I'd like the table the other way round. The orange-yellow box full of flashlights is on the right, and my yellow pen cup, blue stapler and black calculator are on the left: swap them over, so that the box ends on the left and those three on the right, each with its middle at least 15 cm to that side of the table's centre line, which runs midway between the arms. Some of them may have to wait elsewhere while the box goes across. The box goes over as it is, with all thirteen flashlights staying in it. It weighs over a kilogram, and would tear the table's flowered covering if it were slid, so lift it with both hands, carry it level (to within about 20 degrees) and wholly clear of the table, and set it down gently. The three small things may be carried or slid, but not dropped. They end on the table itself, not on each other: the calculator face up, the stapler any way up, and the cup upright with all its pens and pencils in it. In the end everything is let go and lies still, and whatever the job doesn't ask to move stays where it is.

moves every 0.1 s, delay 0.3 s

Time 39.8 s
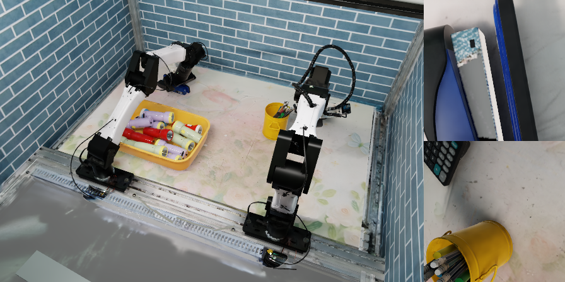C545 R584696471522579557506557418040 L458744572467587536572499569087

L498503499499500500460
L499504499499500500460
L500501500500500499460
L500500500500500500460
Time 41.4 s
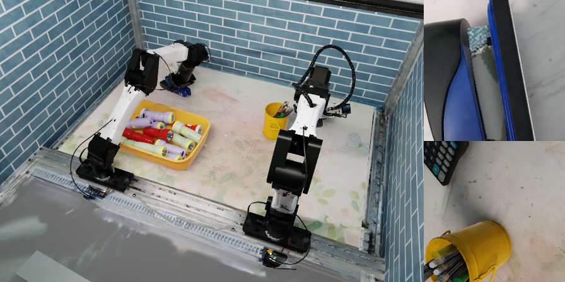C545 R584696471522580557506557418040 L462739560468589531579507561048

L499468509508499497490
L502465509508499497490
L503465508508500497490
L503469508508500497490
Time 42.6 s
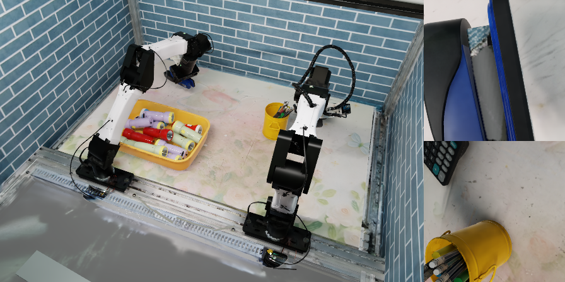C545 R584696471522580557506557418040 L465728561473588540580497560048

L500509499
L499509499
L499507499
L499503499
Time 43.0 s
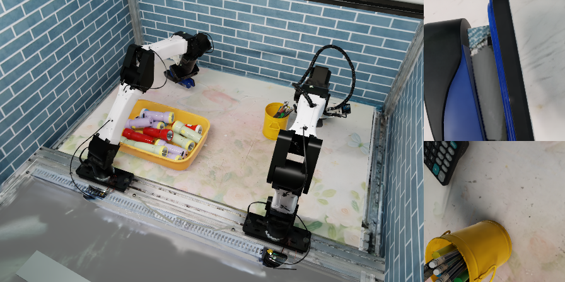C545 R584696471522580557506557418040 L465728562473588540580498560048

hold
hold
hold
L508491488500503500490
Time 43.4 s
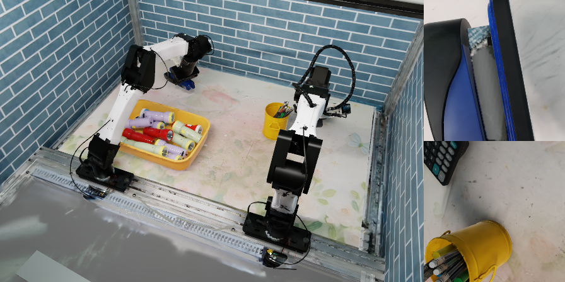C545 R584696471522580557506557418040 L465730562472588539580499560048

L516481477500507500490
L527472460500512500490
L539459448501517498490
L548449439503522496490
L551448434503525495490
L550459431502527496490
L549471430500528497490
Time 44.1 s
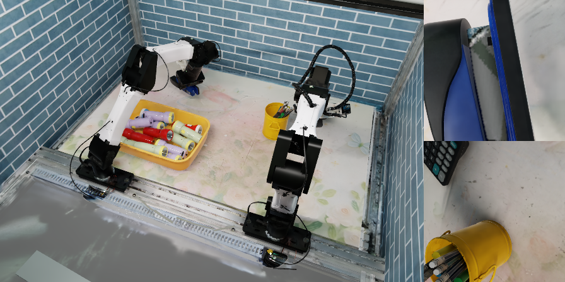C545 R584696471522580557506557418040 L473727550474588540587503549048

L549483429499529497490
L551489429499530497490
L553492428499530495490
L555492428499530494490
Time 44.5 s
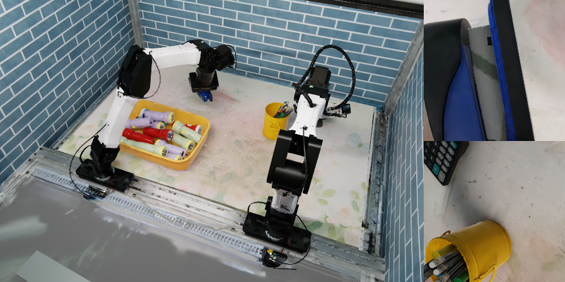C545 R584696471522580557506557418040 L492717525489588547598503518048

L556494427499530493490
L556496428499529493490
L555504429498528494490
L555512429498527494490
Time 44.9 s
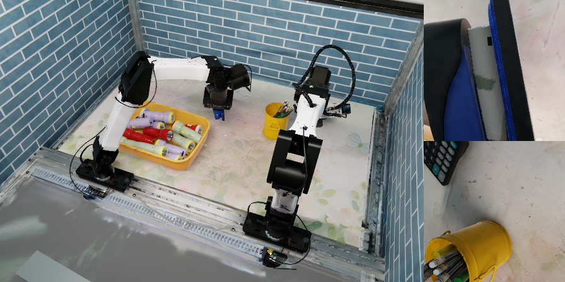C545 R584696471522580557506557418040 L508718502503588547599505485048

L556524431497525495490
L559532432497524496490
L557532436497521495490
L554529440497519494490
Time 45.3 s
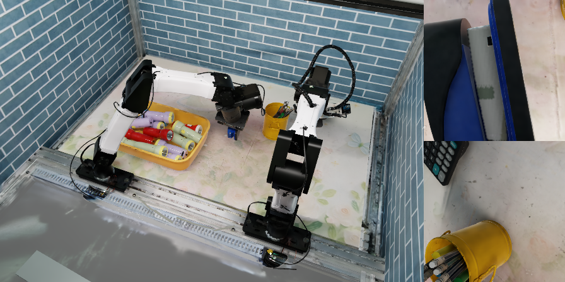C545 R584696471522580557506557418040 L523721480518588545590504457047

L541526456496513494490
L532526470496509494490
L521522484496504494490
L516518493496502494490
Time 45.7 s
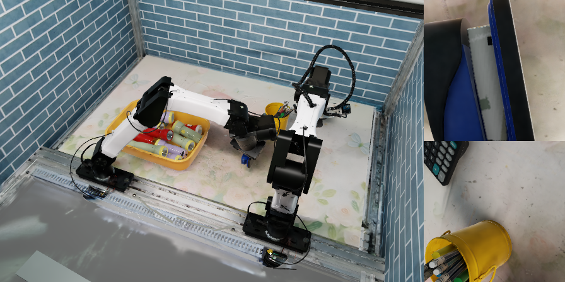C545 R584696471522580557506557418040 L537734461526588540579505439047

L512512495497501495490
L509512495497501496490
L507512496497501497490
L506513496497501498490
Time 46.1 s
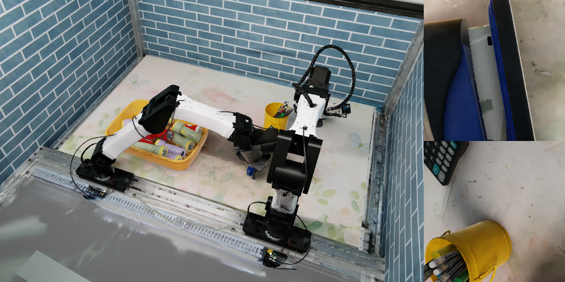C545 R584696471522580557506557418040 L541740458529588539577503436047

L505513496497501498490
L505512496497501498490
L504510496497501498490
L505508496497501498490
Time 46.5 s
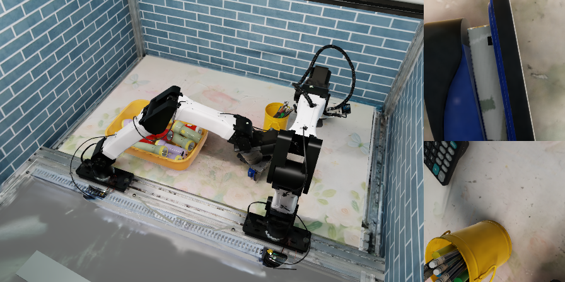C545 R584696471522580557506557418040 L542742458530587539577502436047

L505507496497501498490
L505507496497501498490
L504507496497501498490
L504506496497500498490
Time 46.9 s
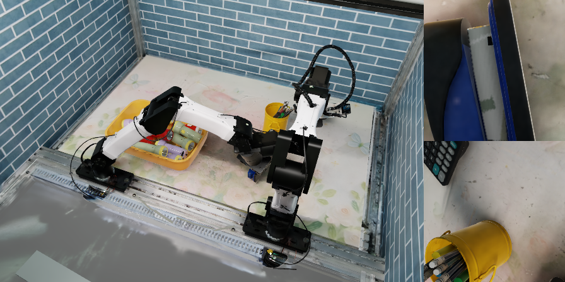C545 R584696471522580557506557418040 L542742458530587539577502436047

L503506496497500498490
L503504496497500499490
L502502497
hold
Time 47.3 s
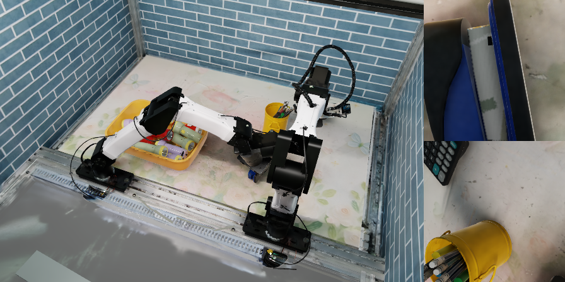C545 R584696471522580557506557418040 L542744458531587538576501436047

L501498500
L501497501
L501497501
L501497501
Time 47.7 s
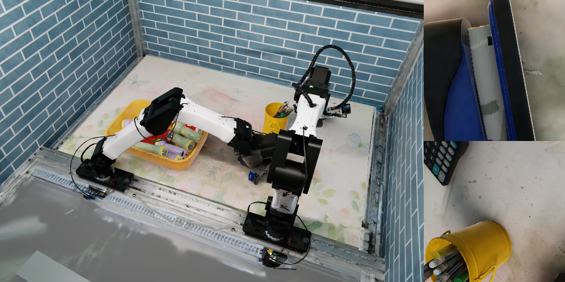C545 R584696471522580557506557418040 L542745457531588536576500435047

L501497501
L501497501
L501497501
L501497501
L501497500
L501497500
L501497500
L501496500500500499531
L501495500500500499531
L500492500500500500527
L498491500
L493479499
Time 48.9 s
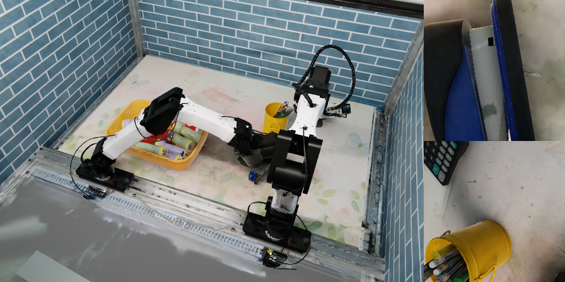C545 R584696471522580557506557418040 L543744457532588536576498436075

L489469498501501503500
L486458497501501503500
L484450496
L473440501
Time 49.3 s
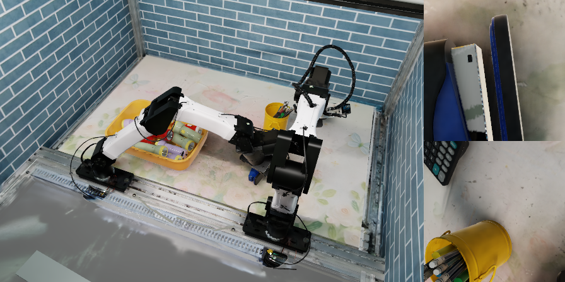C545 R584696471522580557506557418040 L545740457533587536577497436076

L461437507501500503500
L451453512501499505500
L447473514501498506500
L458498512501498508500
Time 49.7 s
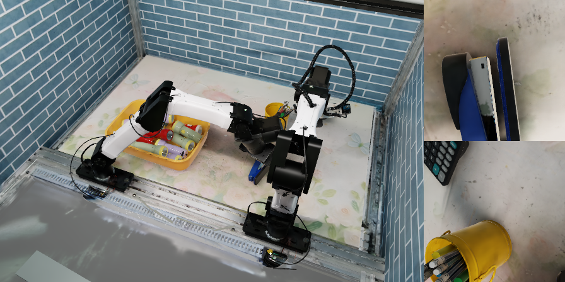C545 R584696471522580557506557418040 L542723457536586535576494436076

L472512508501499509500
L484515502500500507500
L486513499500501507500
L487513499500501507500
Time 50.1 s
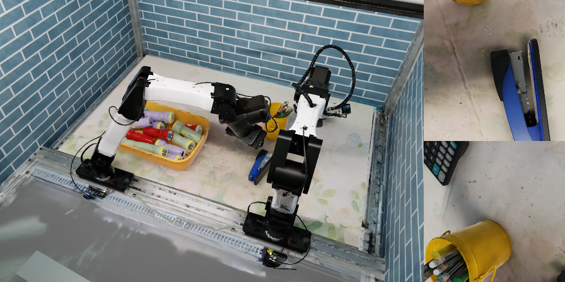C545 R584696471522580557506557418040 L533712461536586536578494437076

L488511499500501506500
L489510499500501505500
L492506499500501504500
L496501499
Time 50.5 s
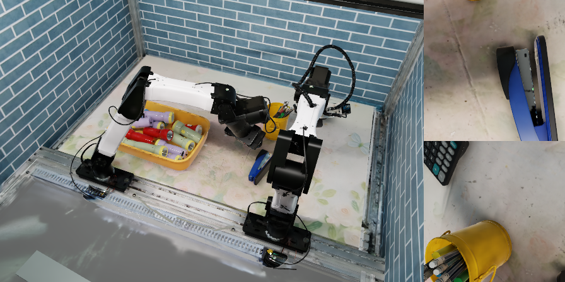C545 R584696471522580557506557418040 L531714461534587537578496438076

L499497499
L501497499
L501496499
L501496499
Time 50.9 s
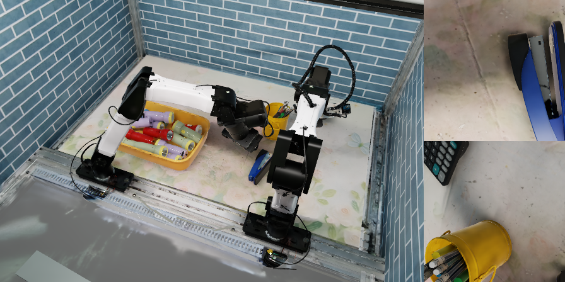C545 R584696471522580557506557418040 L529716461530588537578499438076

L501497499
L501497499
L501497500
L501498500
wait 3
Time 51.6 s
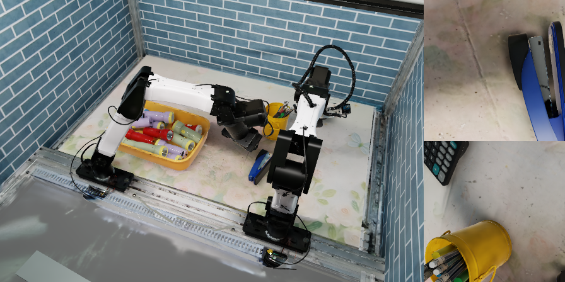C545 R584696471522580557506557418040 L529716461531588537578499437076

hold
hold
hold
hold
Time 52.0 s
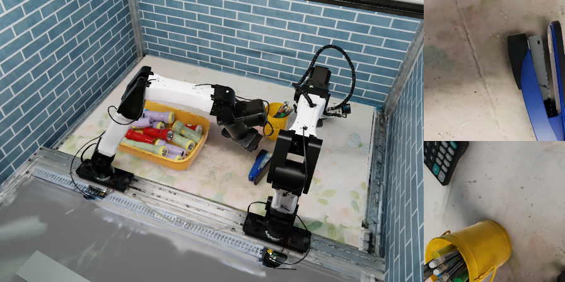C545 R584696471522580557506557418040 L529716461531588536578499437076

hold
hold
hold
hold
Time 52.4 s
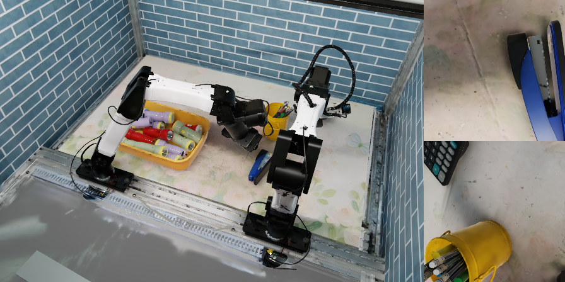C545 R584696471522580557506557418040 L529716461531588536578499437076

hold
hold
hold
hold
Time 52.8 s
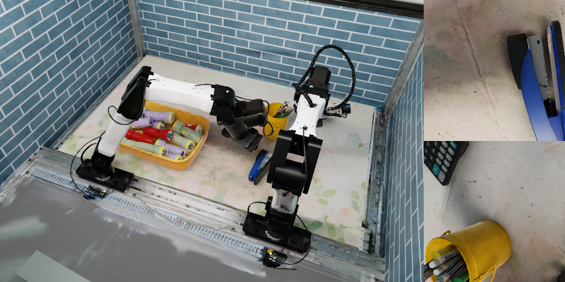C545 R584696471522580557506557418040 L529716461531588536578499437076

done
